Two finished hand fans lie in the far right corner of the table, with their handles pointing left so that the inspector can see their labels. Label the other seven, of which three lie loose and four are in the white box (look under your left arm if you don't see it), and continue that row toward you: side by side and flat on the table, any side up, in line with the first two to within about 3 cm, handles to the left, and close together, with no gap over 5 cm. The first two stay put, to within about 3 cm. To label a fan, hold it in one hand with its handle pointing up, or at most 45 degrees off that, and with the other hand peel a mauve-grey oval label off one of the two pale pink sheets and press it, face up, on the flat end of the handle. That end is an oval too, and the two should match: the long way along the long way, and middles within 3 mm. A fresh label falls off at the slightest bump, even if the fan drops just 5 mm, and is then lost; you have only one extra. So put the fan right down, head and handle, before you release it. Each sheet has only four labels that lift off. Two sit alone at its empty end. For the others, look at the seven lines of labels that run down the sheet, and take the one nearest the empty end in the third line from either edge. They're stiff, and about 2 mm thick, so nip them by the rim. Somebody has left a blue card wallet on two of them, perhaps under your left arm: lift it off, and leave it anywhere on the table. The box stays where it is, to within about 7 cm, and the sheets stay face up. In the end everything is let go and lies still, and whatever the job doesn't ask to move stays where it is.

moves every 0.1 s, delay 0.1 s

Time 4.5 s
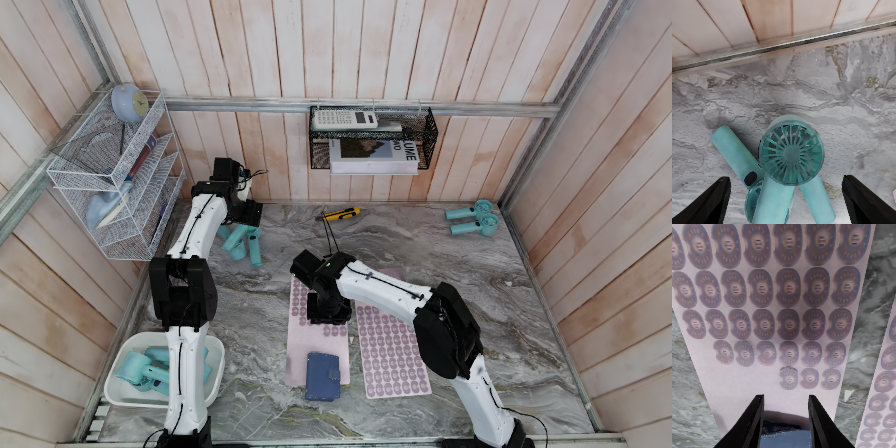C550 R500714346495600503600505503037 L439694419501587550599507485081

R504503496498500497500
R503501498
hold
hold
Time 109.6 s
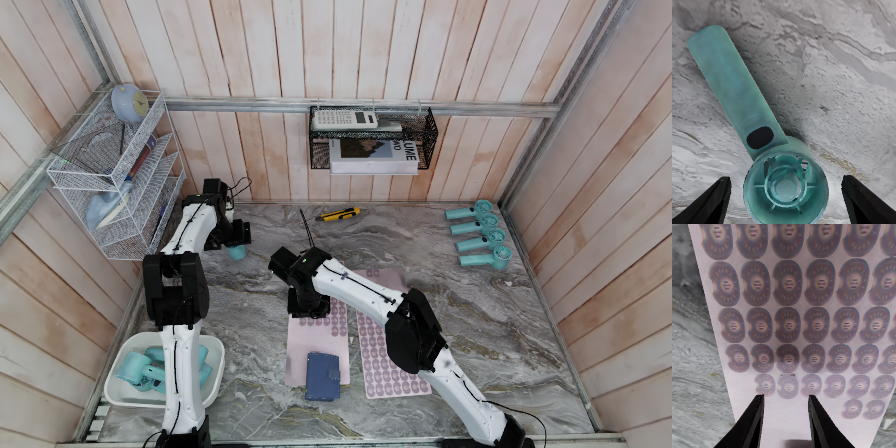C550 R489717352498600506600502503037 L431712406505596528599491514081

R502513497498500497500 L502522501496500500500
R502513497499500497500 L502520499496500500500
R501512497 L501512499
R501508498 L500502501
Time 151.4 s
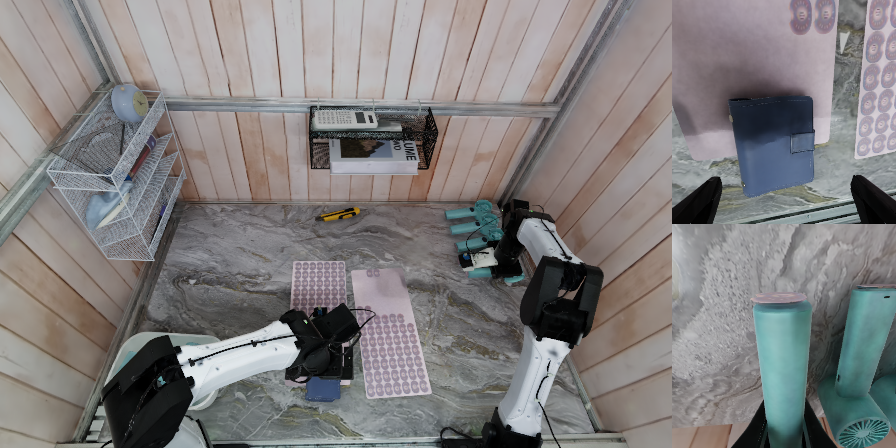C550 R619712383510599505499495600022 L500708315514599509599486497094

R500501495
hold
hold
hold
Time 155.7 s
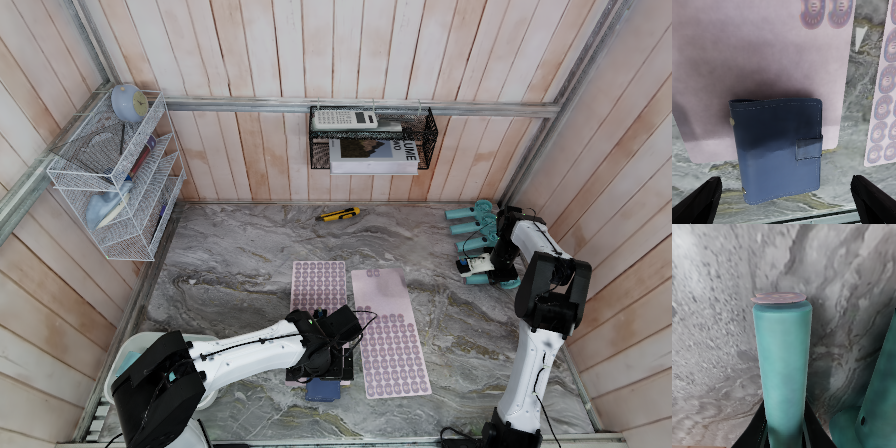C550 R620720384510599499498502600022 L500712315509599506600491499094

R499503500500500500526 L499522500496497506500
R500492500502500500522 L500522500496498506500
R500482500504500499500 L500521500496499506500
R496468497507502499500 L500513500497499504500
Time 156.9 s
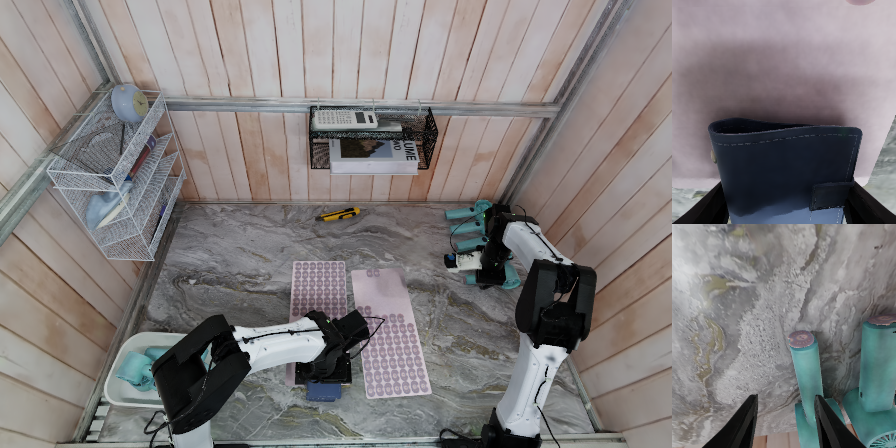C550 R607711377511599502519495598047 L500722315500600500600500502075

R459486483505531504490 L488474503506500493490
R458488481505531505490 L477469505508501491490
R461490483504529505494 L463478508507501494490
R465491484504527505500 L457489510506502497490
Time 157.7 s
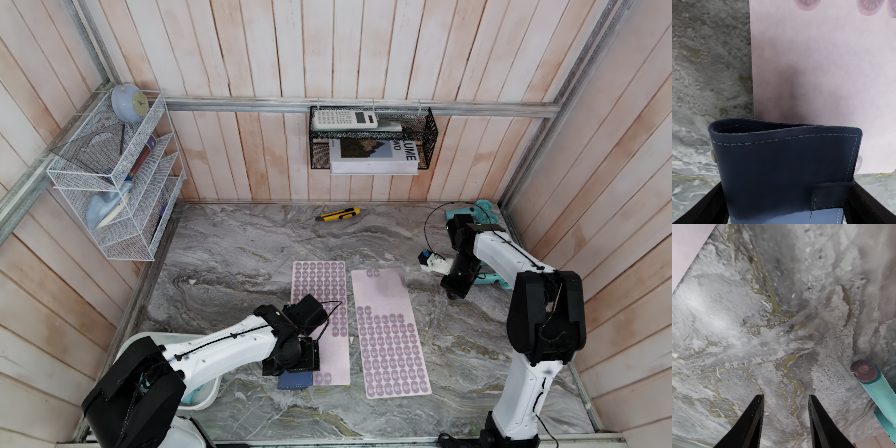C550 R586711367509600500562494578037 L481714320506600508599493508075

R464491485504524506500 L460500511506506500490
R460492482504526507500 L460502512505507500490
R469491486504521506500 L473502507504507500490
R467491486504522506500 L483507504501507501490
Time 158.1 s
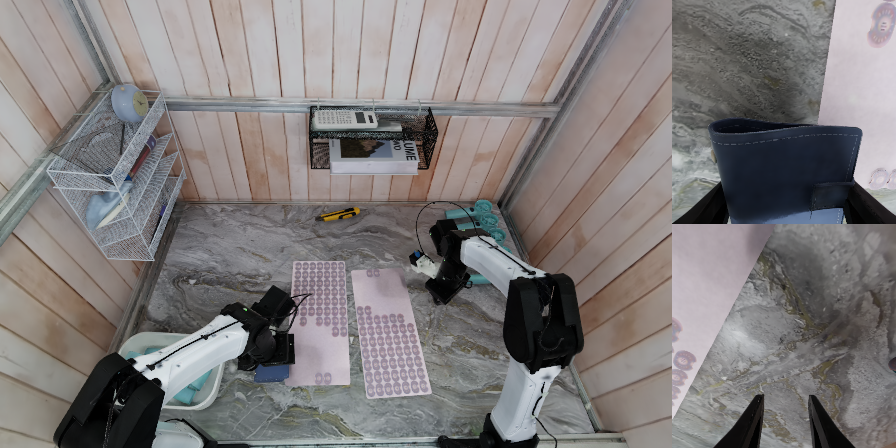C550 R576711362507600499576495564037 L467714324505599511599494509075

R465491486504525506500 L491511502498507502490
R459492481504528506500 L494517500494506503490
R454492479504529507500 L496521499492504504490
R455492480504530508500 L500519499492504503490
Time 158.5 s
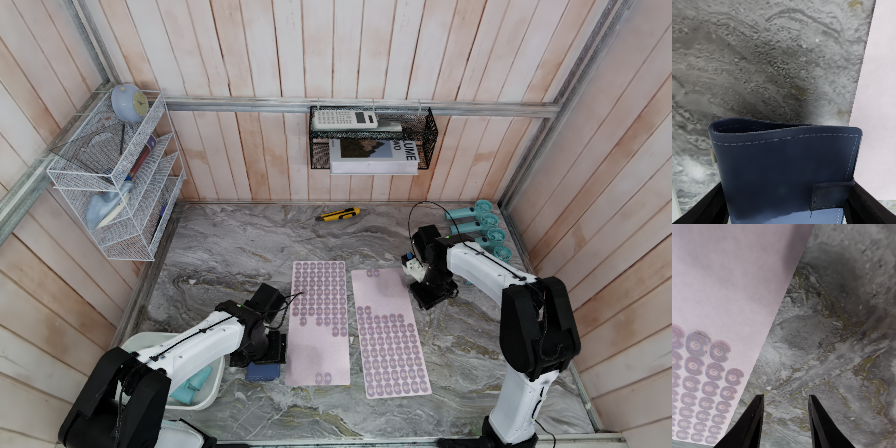C550 R565711357505600500588496547037 L463718324502600506600498505075

R457492481504532508500 L503513503495503502490
R459496487503530507500 L504506505
R461500492503528506500 L504502504
R471505502502520505500 L503500503501502498521
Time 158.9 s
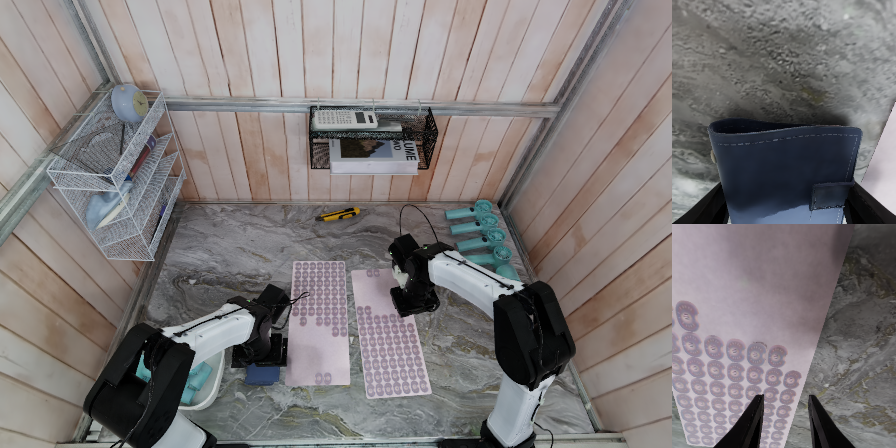C550 R552711352501600501597499524037 L462722324498600499600502504075

R480511510501514503500 L502500502501502499521
R488510512500508502500 L502494502504502497517
R492505509501505502500 L503487503507502495500
R495498505502503502500 L503474502513502492500
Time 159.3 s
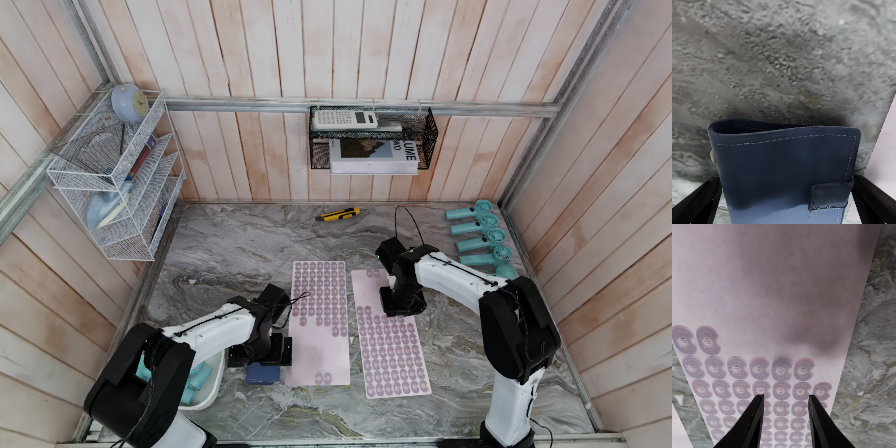C550 R546715353500600500599500511037 L463722324499600500600501504094

R495495504502502503500 L502464500518501490500
R495495504502501502500 L499462488517496492500
R495495503502501502500 L498465477513492494500
R496496503 L496477474507491497500
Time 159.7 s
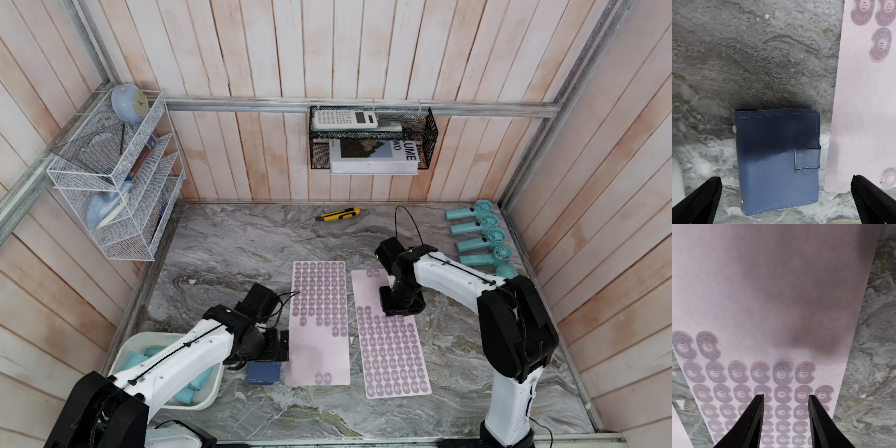C550 R546715353500600501600500510037 L464710325508598520599491504094

R497497501 L493483466503486499500
R498497501 L488485462500480501500
R498497500 L488489467500481501500
R499497500 L481488473500477501500
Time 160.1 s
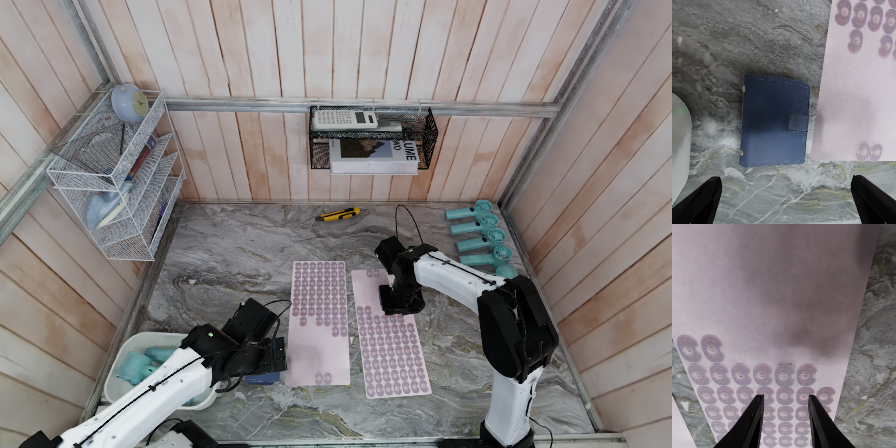C550 R546715354499600502600501509037 L464701317509596527598486514094

R499497500 L475488478501474502500
R499497500 L471486481502472502500
R500497501 L469483485504471501500
R500497501 L467482490505470501460
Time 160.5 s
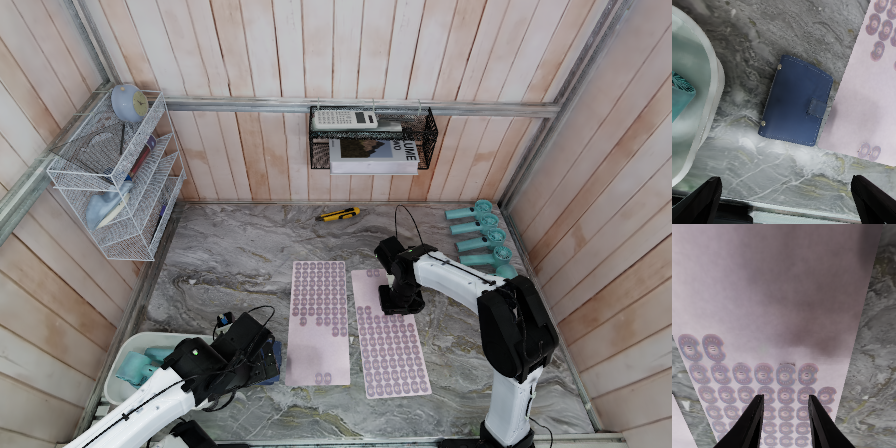C550 R545715354499600502600501509037 L458697311503595530592486536094

R500497501 L467482493505470501460
R500498501 L465484495505470501465
L464484496505470501486
L462485495506471501493
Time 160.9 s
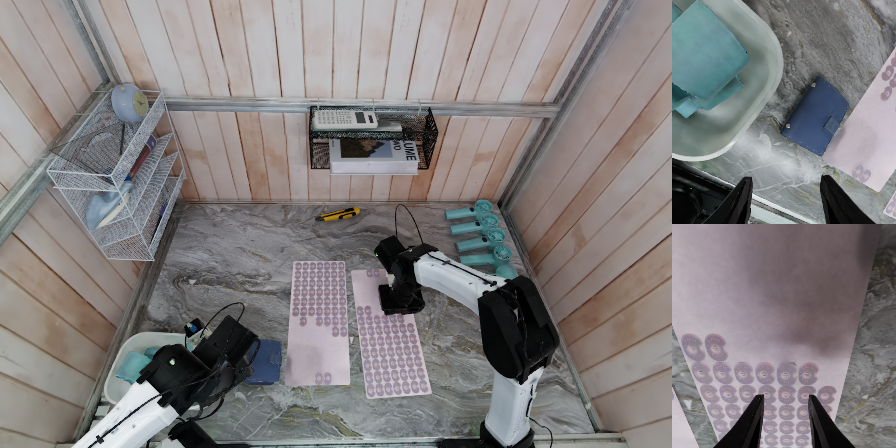C550 R545714354499600502600501509037 L450692309495594534578482560046

L461485495506472501500
L456487495505472501500
L453489494505473501500
L467492495504483501500
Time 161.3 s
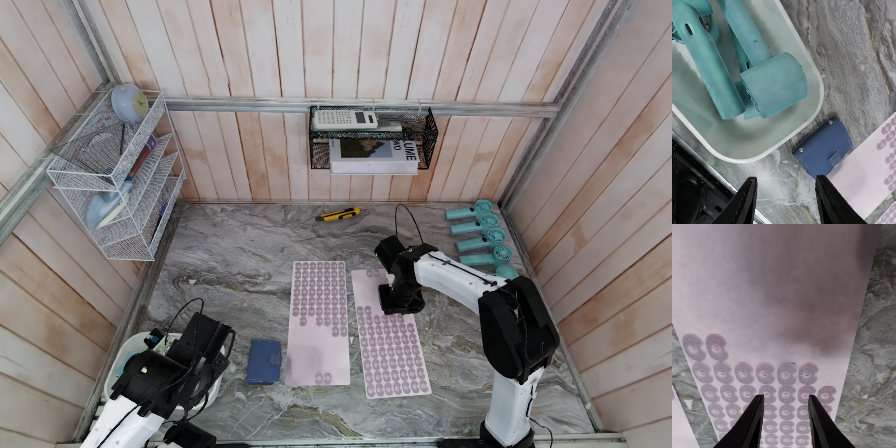C550 R545714354499600502600501509037 L437688308484592536554478581042

L470496495503490501500
L469499497503494501500
L462501497503491500500
L476502501503499500500
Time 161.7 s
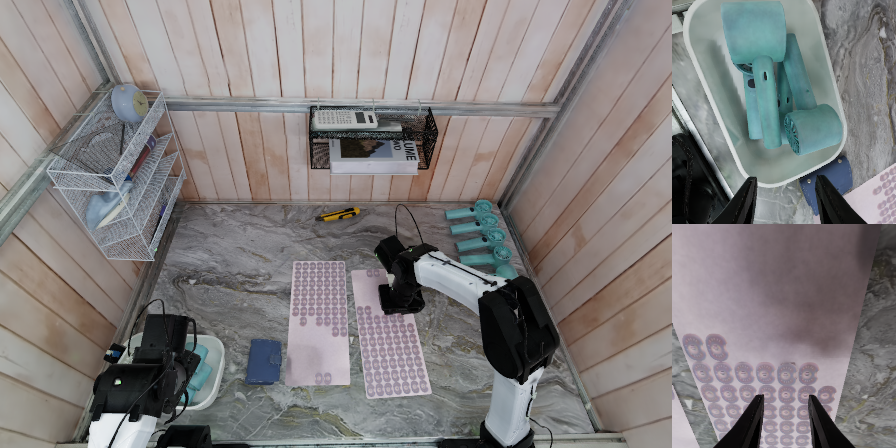C550 R545714354499600502600501509037 L423686305474591532532477592042

L483508506504504501500
L486511509505506501500
L483512509506503502500
L484509509507503502500
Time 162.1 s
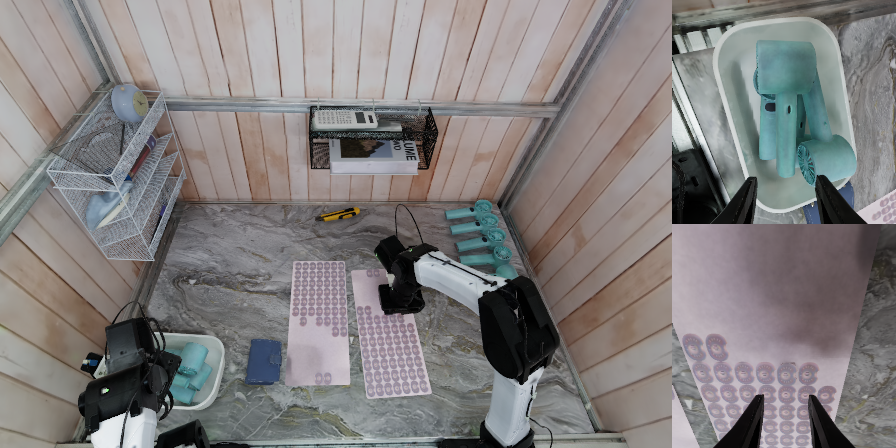C550 R545714354499600502600501509037 L415688304472591531525476594042

L488506511507504503500
L493503510506504502500
L496504511506505503500
L497506511506504503500
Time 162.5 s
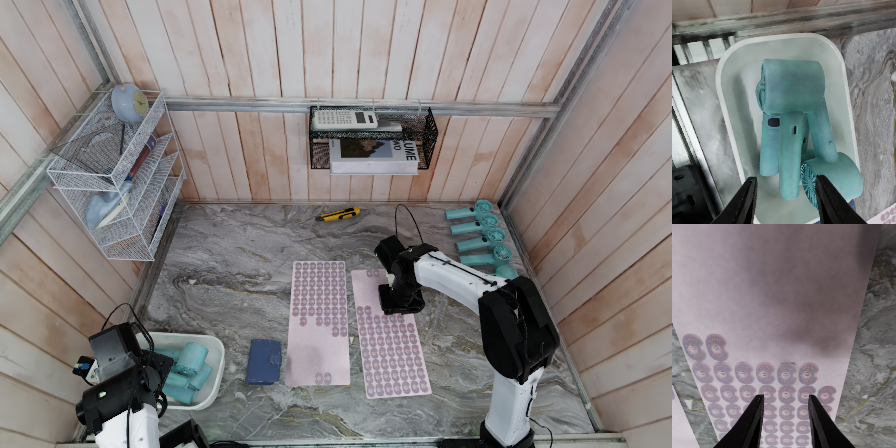C550 R545714354499600502600501509037 L411690305470589534525473593042

L497509510506503503500
L497509509506503503500
L497508510507502503500
L497507510507502503500
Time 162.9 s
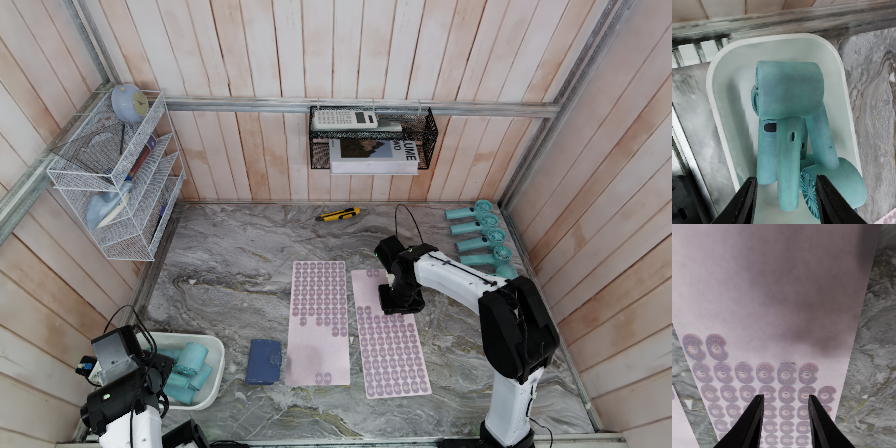C550 R545714354499600502600501509037 L410692306469588536526472592042

L497504509506502503500
L498501508505502503500
L498499507504502502500
L499500506504502502500
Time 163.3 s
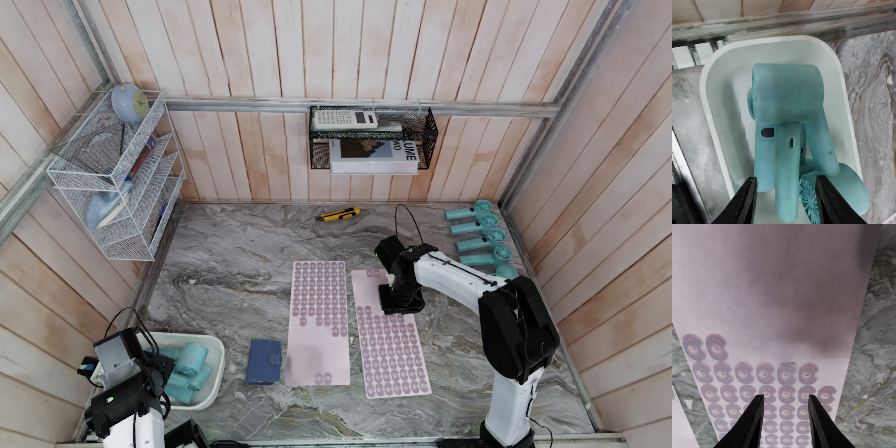C550 R545714354499600502600501509037 L410694307468587538527470592042

L500500505503502502500
L500500505503502501500
L500501504503502501500
L500501503
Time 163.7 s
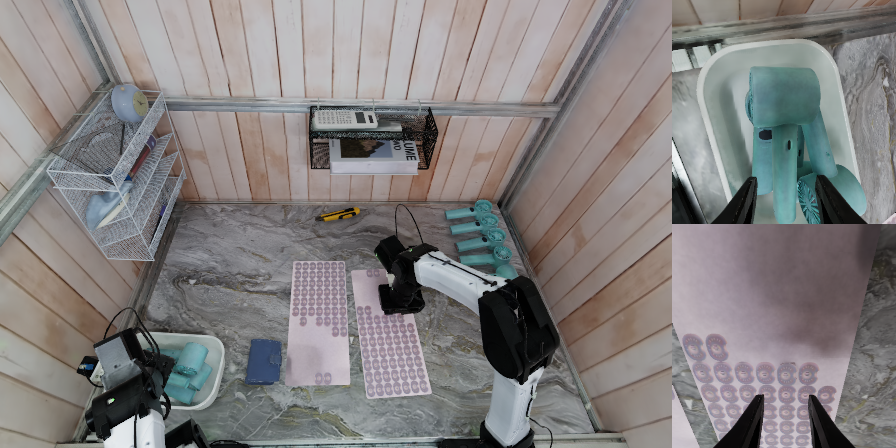C550 R545714354499600502600501509037 L410694308467586539527469591042

L500501502
hold
hold
hold
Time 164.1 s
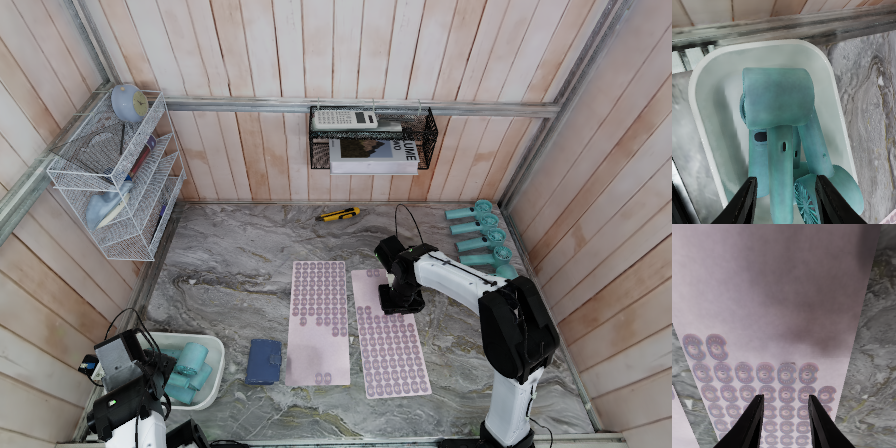C550 R545714354499600502600501509037 L410694309468585541529467590042

hold
hold
R500502499 L499503500501499501500
R500504499 L499506500502499502500
R500505499 L498506501503499502500
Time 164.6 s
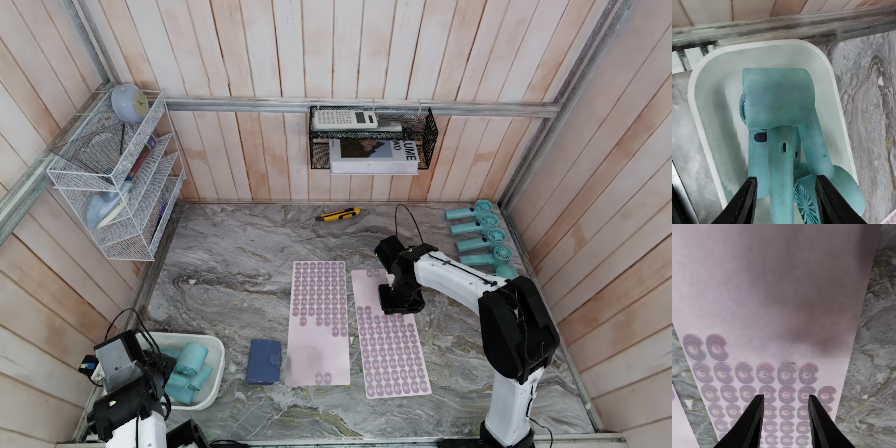C550 R545714354499600503600501509037 L410694309468585542529467590042

R501507498 L497505502504499503500
R501509497 L495504503504499503500
R502510496 L496504503504499503500
R503512494 L496504504
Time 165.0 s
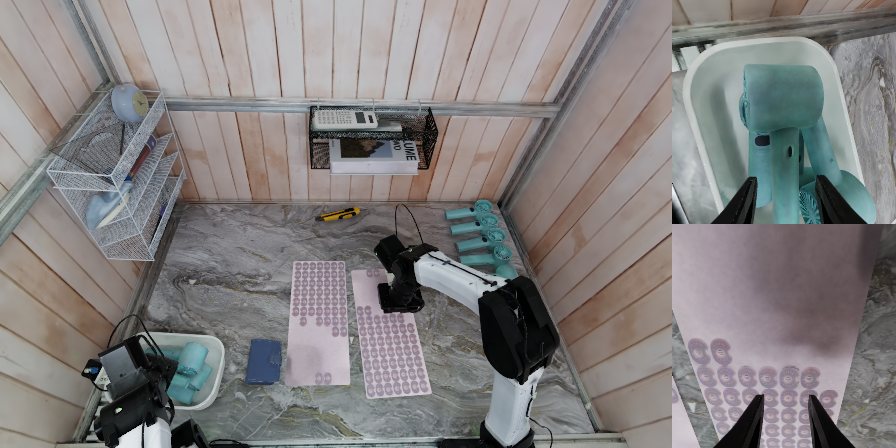C550 R545714355497600505600502509037 L409698308465583544529465589042

R503513493498500498500 L496504505501499501500
R503513493498500497500 L496503505500499500500
R503513494498500498500 L496504504498499499500
R502513494497500498500 L496507504497499498500
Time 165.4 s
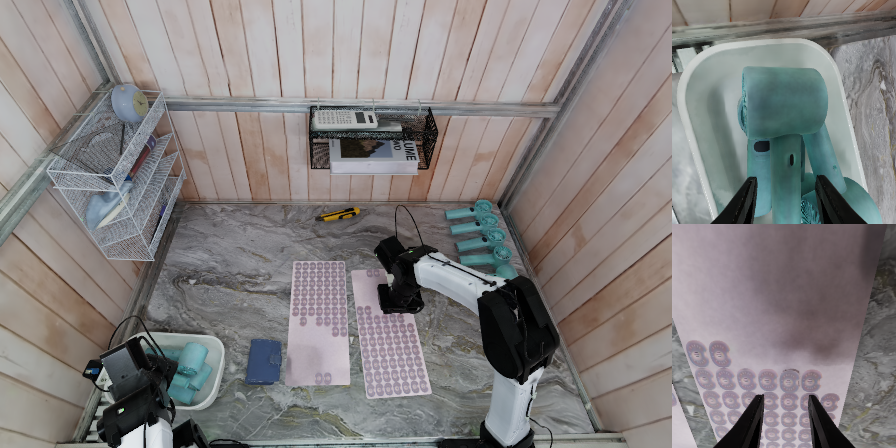C550 R545715355497600505600502509037 L408699309465583544529465589042

R503514493497500497500 L497507503496499497500
R503514493496500497500 L497507503496499497500
R503516492496500497500 L497506504496499497500
R503516492496500497500 L496504504498500498500
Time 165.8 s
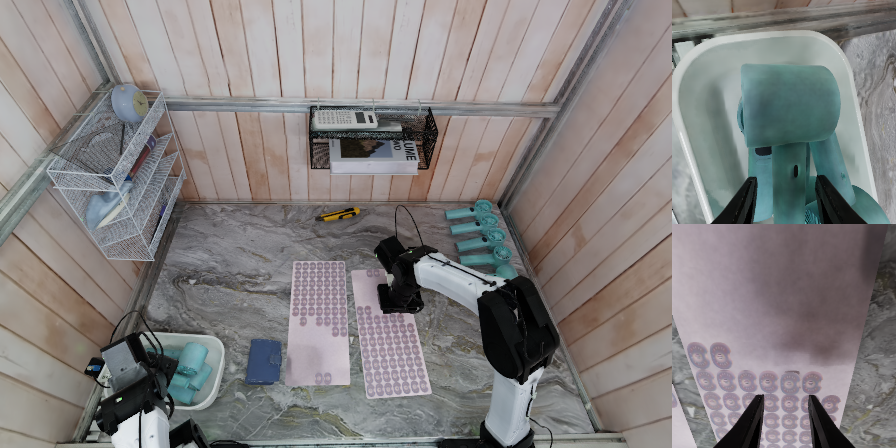C550 R544715355497600505600502509037 L408702310468586540528468591042

R503517492496500497500 L496504505498500498500
R503519492496500497500 L496503505498500498500
R503519491495500497500 L497503505497500498500
R504520491495500496500 L497504505497500498500
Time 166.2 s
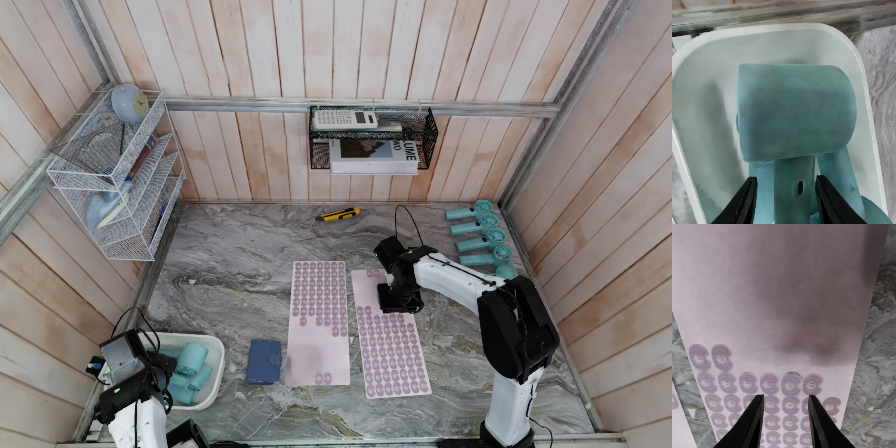C550 R544716356497600506600503509037 L407704311471588536527471592042

R504520491495500496500 L496502505497500498500
R504519491495500497500 L496500506
R504517491495500497500 L497497505
R504517491495500497500 L497493505
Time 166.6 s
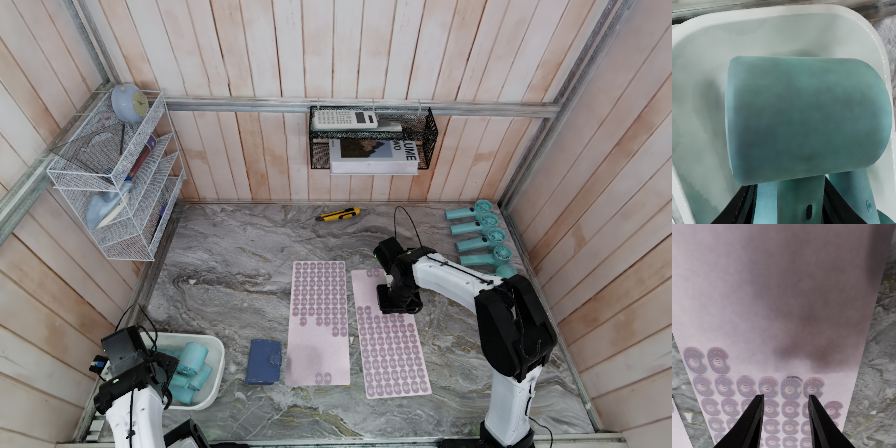C550 R544717356497600505600502509037 L407708311474591532526475593042

R504516491495500497500 L497493504
R504516491495500497500 L497493504
R504516491496500497500 L497493504
R503514492496500497500 L498493504
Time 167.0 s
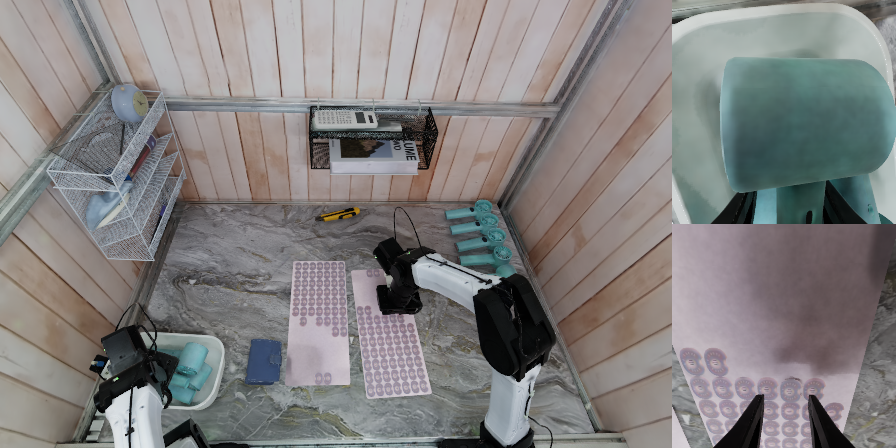C550 R544718355498600504600502509037 L407708311474591532526475593042

R502508494498500498500 L498495503
R500502498 L500498501
hold
hold
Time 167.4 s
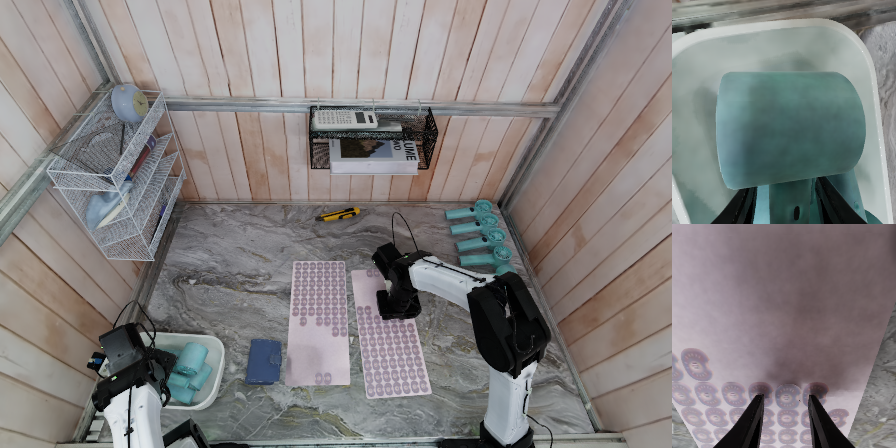C550 R545721353500600501600500509037 L406706312473590533526474593042

R501498501
R501498501
R501498501
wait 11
R500502500499500500500
R500505501
R500505501
R500505500
R500505500
R500505500
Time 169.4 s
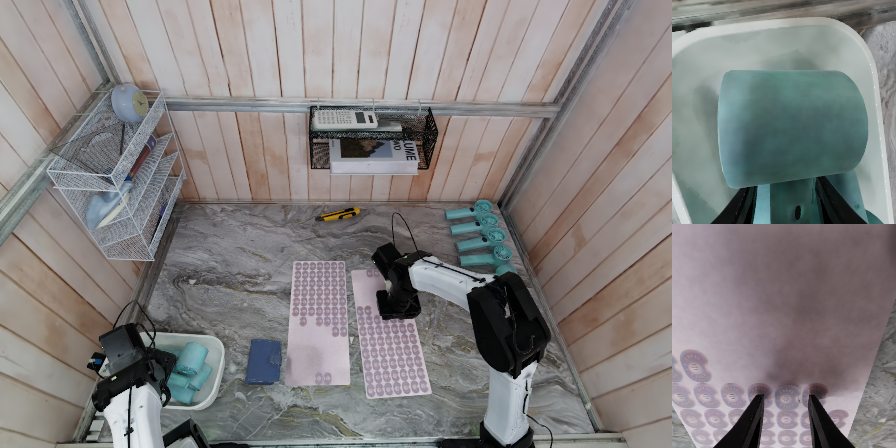C550 R545721354500600501600500509037 L406706312473591533526474593042

R500505500
R500505499
R500505499
R500505499
R500505499
R500505499
R500504499
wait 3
R500501500499500500479 L500499500500500500460
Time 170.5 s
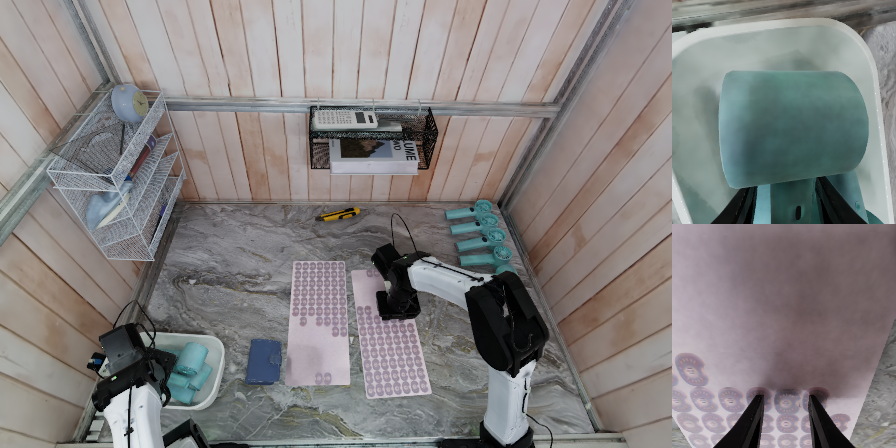C550 R545722354500600501600500509037 L406706312473591533526474593042

R500501500499500500479 L500498501500500500460
R501501500499500499488 L500499500500500500478
L500499501501500500478
L500499501501500500478
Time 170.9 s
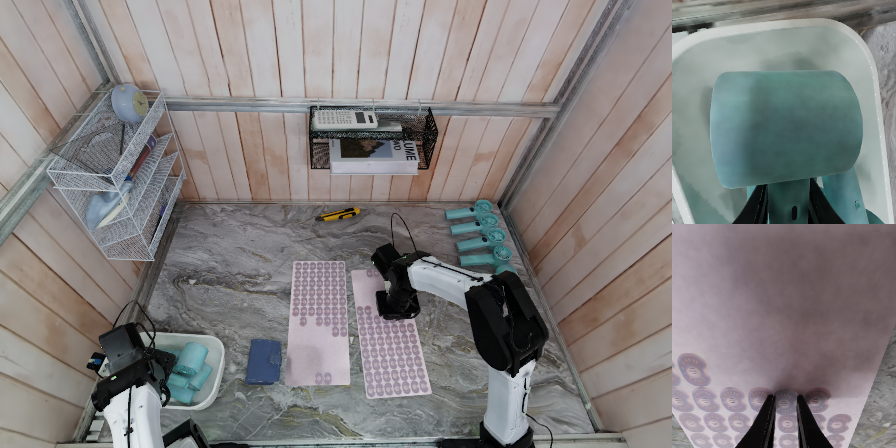C550 R545722354500600500600500508019 L406706312473591532526474593023

hold
R501495500501500500500
R501489500503500501500
R499482500505499502500 L500494501503500502490
R498476499506498503500 L500488502506500504490
R492469498508496504500 L500476502511500508490
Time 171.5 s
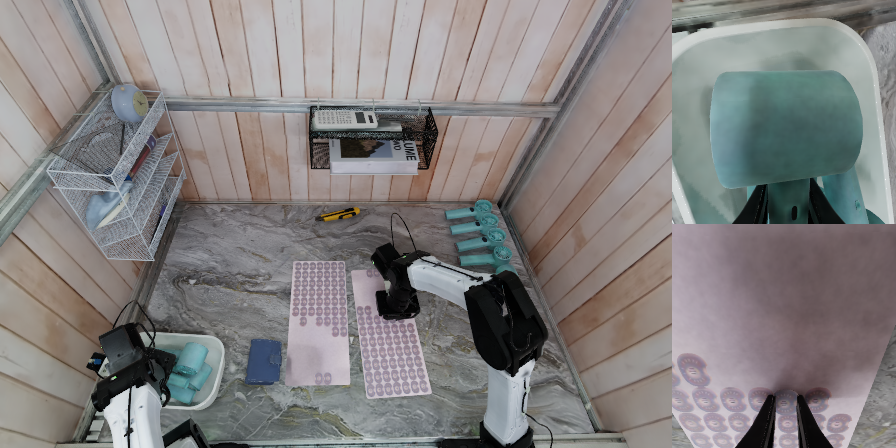C550 R545722353500600500600500509019 L406705312472590534526473593023

R485462497510493505500 L500468503515500510490
R478460495511490505500 L504461505512501507490
R475461493511488504500 L508458506508501503490
R479465494510489503500 L509461508504502500490
